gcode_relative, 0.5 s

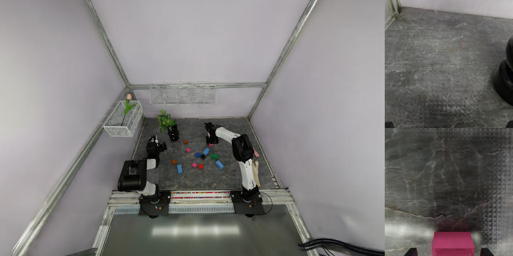R 418 -114 23, 16 1 -99, 10 -100 1, 55. L 383 338 93, 89 13 -44, 16 -99 3, 94. Camera -117 55 900, 63 0 -78, -1 -100 0

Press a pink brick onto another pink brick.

T1 G91 G1 X-0.3 Y2.5 Z0.4 A-0.1 B-0.1 C0.1 S16.8
